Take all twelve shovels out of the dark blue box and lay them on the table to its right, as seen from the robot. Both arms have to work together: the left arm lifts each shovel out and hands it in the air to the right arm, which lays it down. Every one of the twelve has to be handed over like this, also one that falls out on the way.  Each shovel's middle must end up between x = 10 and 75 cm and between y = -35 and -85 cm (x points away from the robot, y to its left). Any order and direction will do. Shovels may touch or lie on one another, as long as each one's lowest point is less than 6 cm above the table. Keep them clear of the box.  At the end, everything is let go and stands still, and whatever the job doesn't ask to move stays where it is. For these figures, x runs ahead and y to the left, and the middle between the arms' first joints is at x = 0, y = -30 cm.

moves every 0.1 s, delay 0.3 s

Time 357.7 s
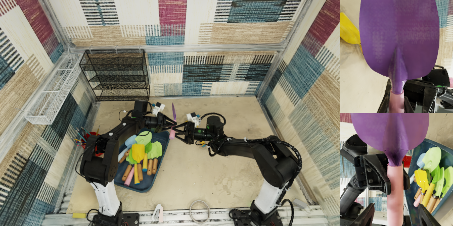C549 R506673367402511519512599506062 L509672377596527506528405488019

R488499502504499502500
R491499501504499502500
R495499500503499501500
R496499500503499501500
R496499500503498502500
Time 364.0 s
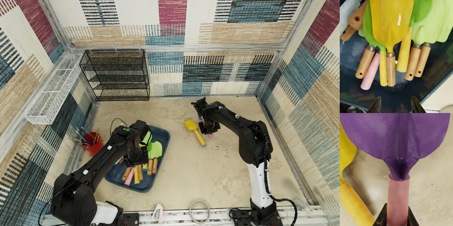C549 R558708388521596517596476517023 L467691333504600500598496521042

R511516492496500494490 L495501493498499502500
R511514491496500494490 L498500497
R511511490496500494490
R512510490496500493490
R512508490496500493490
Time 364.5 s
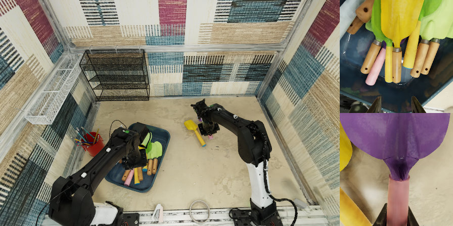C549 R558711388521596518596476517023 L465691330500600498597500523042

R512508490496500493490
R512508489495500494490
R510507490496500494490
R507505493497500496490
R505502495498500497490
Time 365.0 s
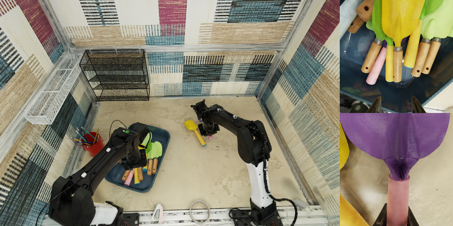C549 R559713388522596518595475517023 L465691329500600498597500523042

R502500497
R501500498
hold
hold
hold
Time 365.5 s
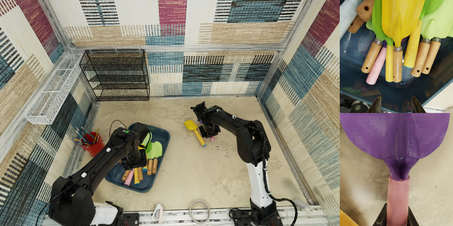C549 R561714386526595516594471518023 L465691329500600498597500523042

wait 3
R499499500500500501520 L504506499499500507496
R499499500500500501520 L508511497497500514500
R499498500500500501517 L510516496496499521492
R499497500 L507515497497497524494
R497490499 L501515498499495522493
R495482498 L497516498500495521495
R492473497 L491518498501495515500
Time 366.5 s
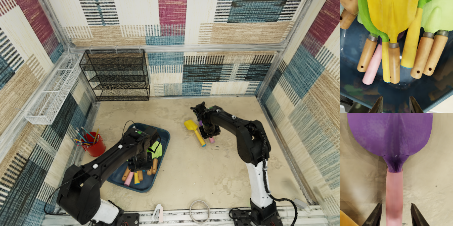C549 R561714386527595515594471518041 L469696327487599492597514518036

R490467498 L488518498502496510500
R491467498 L486517499503497506500
R494469497 L488516499502499504500
R496470498502502502500 L491514501502499503500
R497473500503502502500 L492509502502499502500
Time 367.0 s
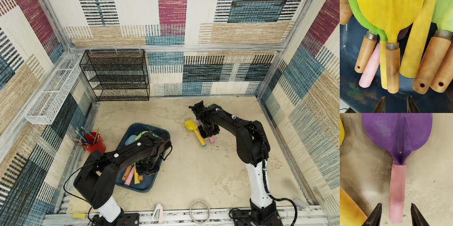C549 R559711384527595514593470520041 L469704326469594489593532519030

R497477501503502502500 L492508502502499503500
R498480501503502502500 L491508501501499503500
R498482502504502502500 L491510500
R498483503504502503500 L490511499
R498483503504502503500 L490511499
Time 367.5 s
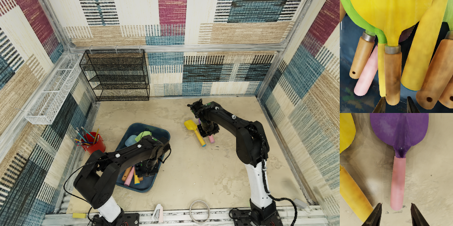C549 R558707383528595512593470521041 L468708326469594491592533520030

R498484504504501503500 L491507499
R498487503503501502500 L492504500
R499493502 L493502500
L493502499
R501503499 L493502499
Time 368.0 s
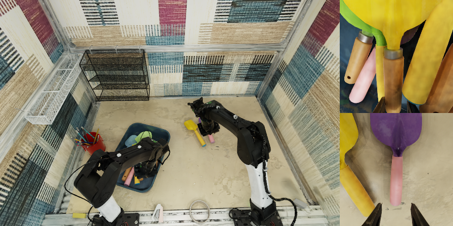C549 R558703384527595514594471519041 L467711326468594491592533521030

R500504499 L493502499
R500503499 L494501499
R500503499 L495501499
R500503500 L497500499
R500503500
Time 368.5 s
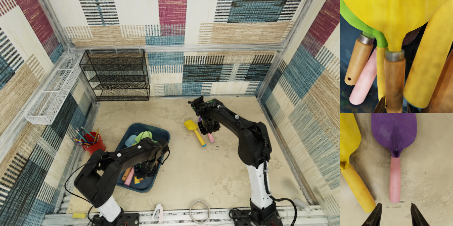C549 R558701384526595516594471518041 L466712326467594491592534521030

R500503499
R500503500
R500503500
R499491500499500503500 L500500500500500500469
R497480500499500506500 L500501500500500500469
R494475501499500511500 L500500500500500500479
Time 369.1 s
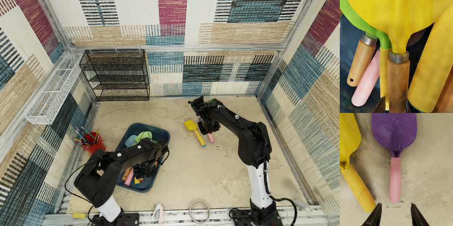C549 R558701384526595515594471518041 L465712326466594491591535521030

R492474500499499515500 L500500500500500500479
R493478498499499519500 L500497500500500500479
R492477499499499521500 L500493500
R489476500501499523506 L500484500
R486479501501498524506 L500475500
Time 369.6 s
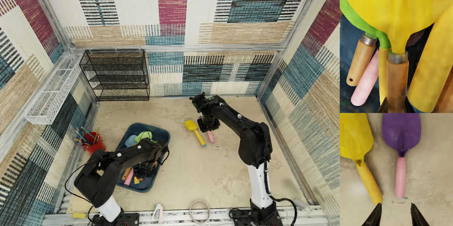C549 R555697384517598513596481518041 L465712326466594491591535521021

R485483501501498523505 L501461501
R486485501501497521500 L502451502502500498490
R488487501501497519500 L502446502502500497490
R487485501501497520500 L505448504502501493490
R486483502502498522500 L507453506501502489490
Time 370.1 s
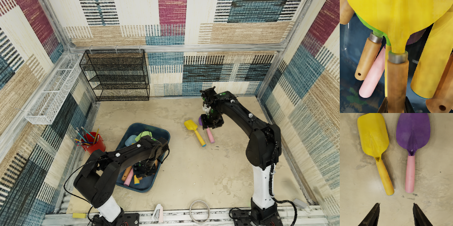C549 R552691384492599511598506517048 L465707326465593490591536520021

R485480502502498524500 L514465512501503483490
R484479502502498525500 L520474517502505477490
R483478503503498526506 L526481521504506473490
R483478502503497526506 L531483525506507470490
R483477502503497526505 L536481530508507468490
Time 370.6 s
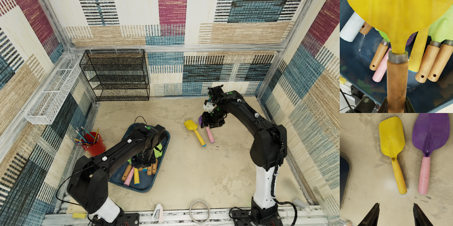C549 R549688383470595509595528515048 L467691331475597493594526521021

R482475503503497527500 L539479534510508466490
R482475503504498527500 L540478536511508465490
R483474502504498527500 L541478536511508465490
R483473502504498527500 L542477537512508465490
R483471504504498528500 L542476538512508465490
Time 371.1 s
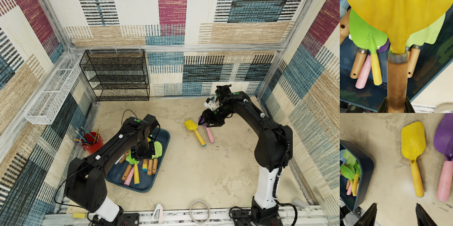C549 R545684384445584507583553514055 L474689338504600494598497517021

R484471504504499528506 L543477540512508465490
R484471503504499528506 L543476541512508464490
R485470503504499528505 L543474541513509464490
R485468503505499528500 L543470541514509463490
R485468504505499528500 L543468541515509463490
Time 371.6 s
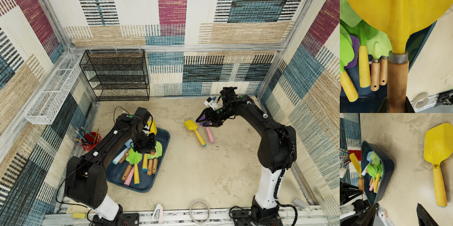C549 R540680384424565506565575512059 L483686348536593499592464513021

R484468504505499528500 L542466541515509463490
R481470505506498528500 L541464541515508463490
R478471505506498528500 L540463541516508463490
R474473505507498528500 L539461540516508462490
R470473504508498528500 L538459540516508462490
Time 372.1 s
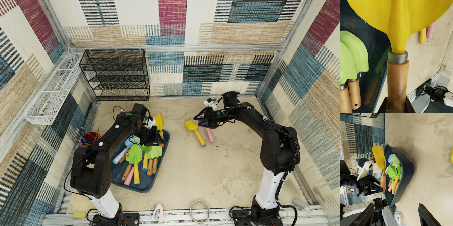C549 R535676384409542507542590508063 L493685359565576501575435507021

R463472504510497522500 L537459539516508462490
R459474505511497516500 L535458537516509462490
R458483505509497510500 L527460527515508470490
R464493504506499506500 L518465515512507478490
R472496507506501503500 L511469505510506485490
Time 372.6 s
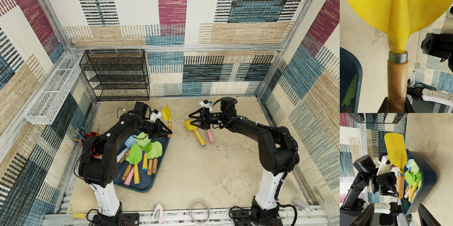C549 R525673385402517508517598506063 L504682371587549504549413500021

R482494509507502503500 L508474502509506488490
R485493510507502502500 L507478500508506490490
R486495509506502502500 L506479499508506491490
R485497508506501502500 L505482499507505493490
R486498506505501502500 L504486500506504495490
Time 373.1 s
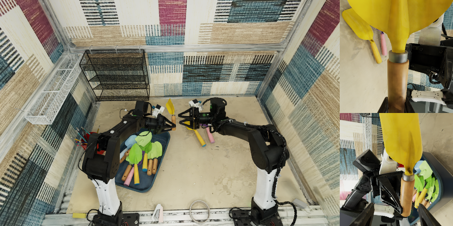C549 R513671385401512506512599508063 L508677377594534505534406495021

R487499505505501502500 L502490500504502497490
R488498506506501502500 L502493500503501498490
R488497506506501502500 L501495501
R489496506507501502500 L500497500
R492496505506501502500
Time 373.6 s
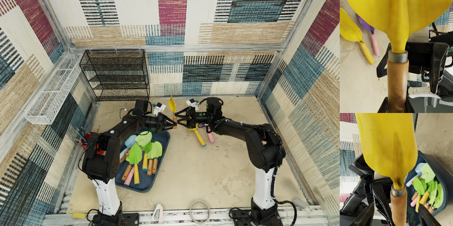C549 R509672386401512506512599508063 L509673377596527502527404489021

R494496505506500502500
R496496505506500502500
R496497505506500502500
R497497504506500502500
R497498503506500502500
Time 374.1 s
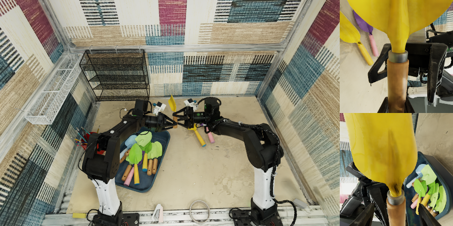C549 R506672386401512507512599508063 L510672377596526502526404487021

R497498503505500502500
R498497502504500501500
R498497501503500501500
R499497500
hold
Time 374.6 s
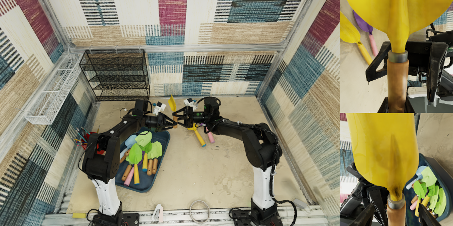C549 R506672387401510507511599511063 L510672377596526502526404487021

hold
hold
L500502500
L500502500
R501501500499500499460 L500502500
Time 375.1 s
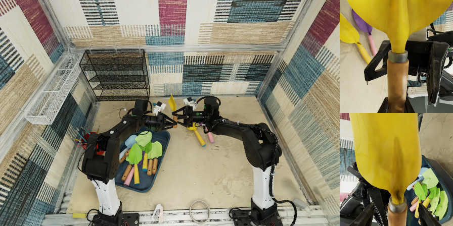C549 R505671387401509508510599513063 L510672377596526502526404487021

R501501500499500499460 L500502501
R501501500499500500460
R501500500499500500476
R500499500500500500478
R500499500500500500479
R500500500500500500479
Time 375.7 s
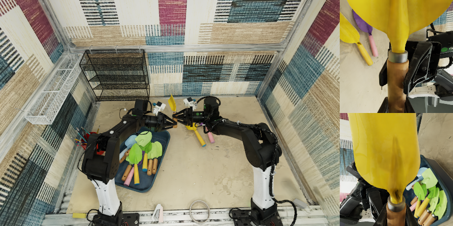C549 R505671387401510508511599513022 L510672377596526503527404487021

R500500500 L500502500499500501523
L500502500500500500523
L500502500500500500520
hold
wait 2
R514499499500500499490 L487499499500500502500
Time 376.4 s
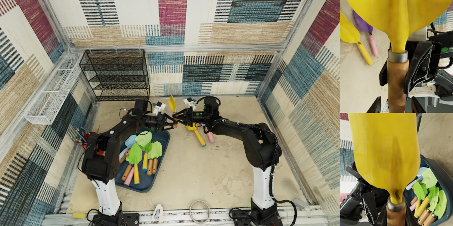C549 R505671387401510508511599513022 L509672377596527503527404487042

R528499499500500497490 L474496497499500503500
R538504500500500491490 L466497491498499507500
R545505500501500486490 L464495486498498510500
R543505498502499480490 L470499476497498514500
R539505497503497477490 L475503470496498519500
R538508495503497475490 L475506469496497521500
R540516493501498473490 L474511469495496523500
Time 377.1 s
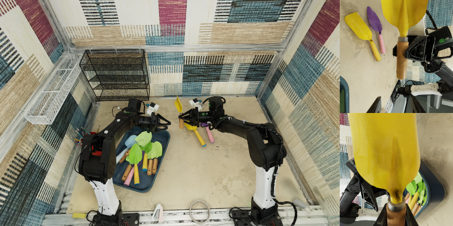C549 R515676390403520510521597510022 L500673375594534505534406490042

R542523491499498471490 L472515468493495524500
R544527493498499470490 L471520467491494525500
R544530495497499470490 L470522466491494526500
R544536495495500469490 L470522466491494526500
R544537495494500469490 L470520466491494526500
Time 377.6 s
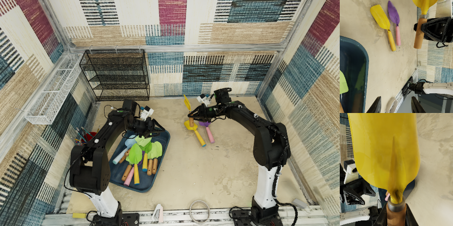C549 R528677393413547512549586516022 L492674365583556507556418493042

R545535495494500470490 L470520466491494525500
R546531497495500470490 L471519466490494525500
R547529498495501470490 L471520465490494525500
R547528498496501470490 L471519465490494526500
R547528498496501470490 L470519464490493526500
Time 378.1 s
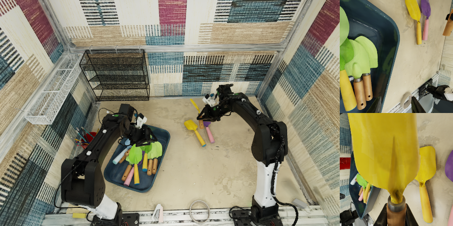C549 R542686395435575513576563516022 L482679355562578509578437502042

R547527498496501470490 L469518464490492526500
R548526499496502470490 L468517464490492526500
R548526499496502471490 L467517465490492527500
R547526499496502471490 L467516465491492527500
R540528499496502476490 L468515465491492526500
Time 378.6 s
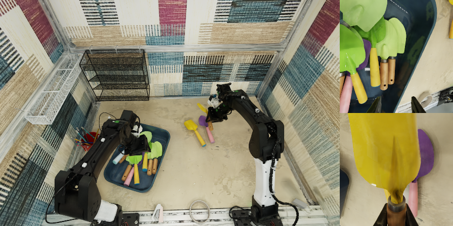C549 R556694397465593514593533515022 L473685344537593507592462509042

R532528498496502481490 L469513468492492524500
R524525497497502487490 L472510473493492521500
R517525495497501491490 L479507480494494515500
R513525493496501494490 L485504486495495510500
R510523493496501496490 L489502489496497507500
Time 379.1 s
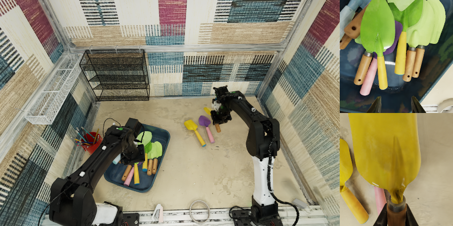C549 R568703399492599514599506514022 L465690335511599503598489516042

R508521494496501497490 L491502490496498505500
R507520493496501498490 L492502490496498505500
R507520493496501498490 L493501489496498504500
R507520491495501498490 L494501491496499503500
R507519492495501498490 L496500493497499502500
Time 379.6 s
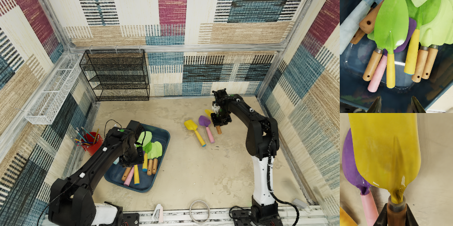C549 R570708400496599514599502514022 L462691333503600502598496520042

R507516491495501498490 L498500496
R507514491495502498490
R507512490495502498490
R507511490495502498490
R507511490495502498490
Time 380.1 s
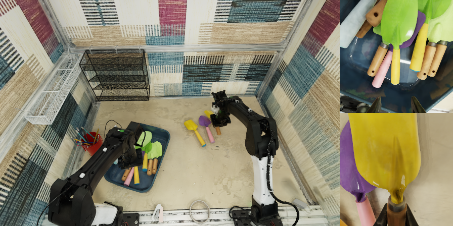C549 R570711400497599515599501514022 L460691330500600498598500521042

R507511489495502498490
R506509491495501499490
R505507493496501499490
R504503496
R503502497
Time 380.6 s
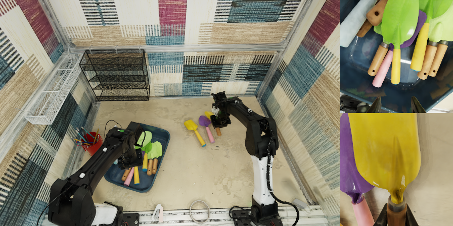C549 R571713399498599513599501514022 L460691330500600498598501521042

R503502498
R503502498
R502502498
R502502498
R502502498
R502502498
R502502498
R502502498
R502502498
R502502498499501500521 L505511492500501507492
R502502498499501500521 L509521483500502513492
R501501498500500500518 L508522482500501514495
R495494502503499500500 L500528487501497513500
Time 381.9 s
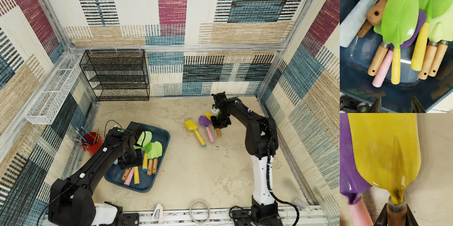C549 R571713398498599512599501514022 L461691330499600498598501521041

R491490504504498501500 L495533495503495511500
R492482505505498501500 L491541498503496509500
R491477504505497501500 L492540501503497506500
R491473504505497502500 L493533507504498503500
R491473506506497502500 L496521509504498501500
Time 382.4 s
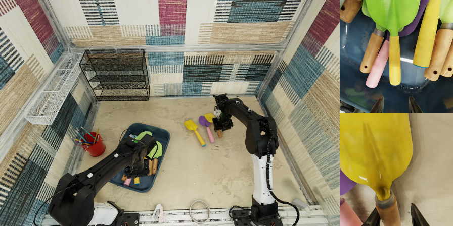C549 R575716396500600507599500510041 L463702322486599496598515516035

R490467508507497502500 L497515509503499501500
R490464508508497502500 L496511507
R490461509508497502500 L494510504
R490461508508497502500 L493509502
R490461508508497503500 L494508501
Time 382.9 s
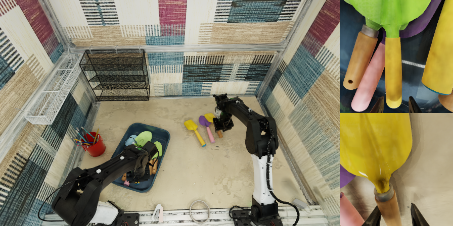C549 R575715395500600504599499510041 L463712322484599498597516518035

R490463507508497503500 L494508501
R490463506508497503500 L493508500
R490462506509497503500 L493508500
R490462507509497503500 L493507499
R489465508509497503500 L493506500
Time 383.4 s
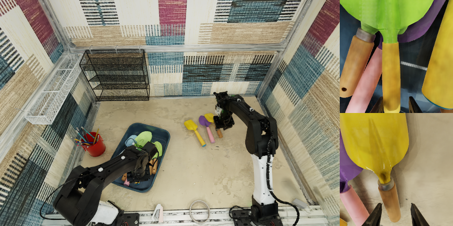C549 R575711395501600503599499510041 L463714323484599499597516518035

R489468509509497503500 L493505499
R490471509509497503500 L493504500
R490472508509497503500 L493504499
R489472509509497503500 L493503499
R490474509509498503500 L494503499
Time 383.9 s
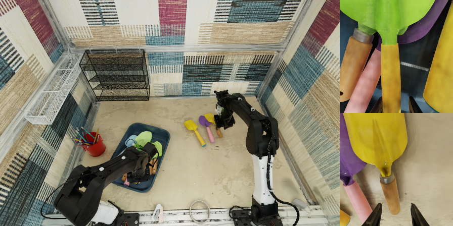C549 R575708394501600503599499510041 L462715323484599499597516519035

R491482507507498502500 L496501499
R495493504503499501500 L498501500
R498502502
R500506501
R500507500
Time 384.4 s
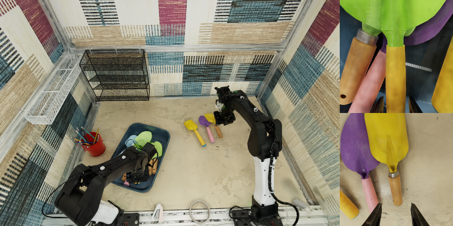C549 R573700396499599511599499512041 L461716323482598498597518519035

R500507500
R500507500
R500507500
R500507499
R500506499
R500505499
R500503500
hold
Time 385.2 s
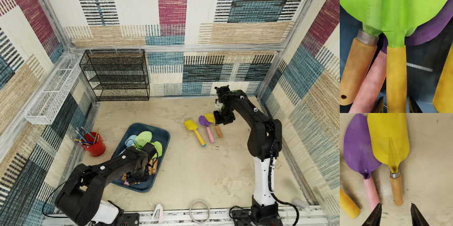C549 R573700396499599511599500512041 L461716323482598498597518518035

hold
hold
hold
hold
R498488499501500503500 L500500499500500499464
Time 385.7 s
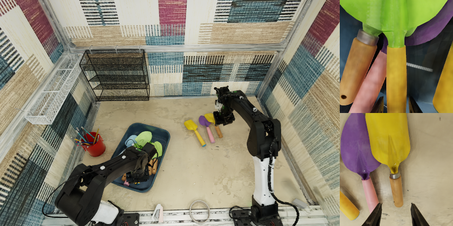C549 R573702396499599510599500512041 L461716323482598498597518518035

R496477499500500505500 L500501499500500499464
R491472497500499509500 L500501499500500500477
R489472495500499512500 L500500499500500500477
R486481489498499515500 L500497500500500500477
R484482486497499517500 L500493500
R484478488499500518506 L500484501
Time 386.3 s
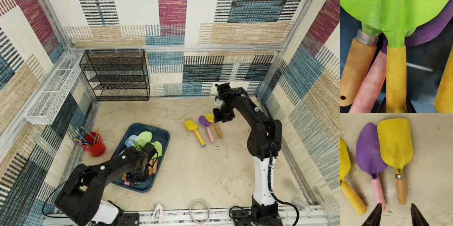C549 R570696398493599513599505513041 L461716323482598498597518518023

R484475488500500519506 L500474501
R483473488501500520505 L501460501
R482472489502500521500 L502450503
R487475492502500516500 L501460502
R486476493502501516500 L501462500500500498490
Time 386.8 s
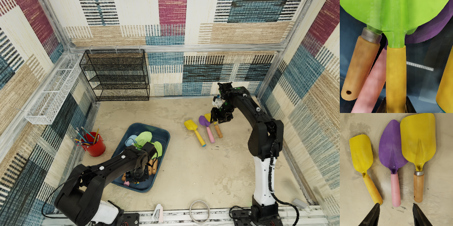C549 R564694395475596508596524513047 L460713323481598497597519518023

R485475493502501517500 L501463499499500498490
R483474492502501520500 L509462507500502492490
R482471492503501521500 L516463515502503486490
R481470493503501522506 L523471521503505480490
R480469493503501522506 L528477524503507476490
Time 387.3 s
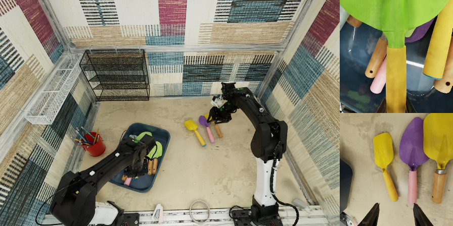C549 R558690393457590506590542513048 L461700325483598498597517519023

R480469493503501522505 L533480528504508473490
R480469493503501522500 L538481533505509471490
R480469493503501523500 L541481537506509470490
R480468493503501523500 L542479539507510470490
R481468493503500523500 L543477539508510469490
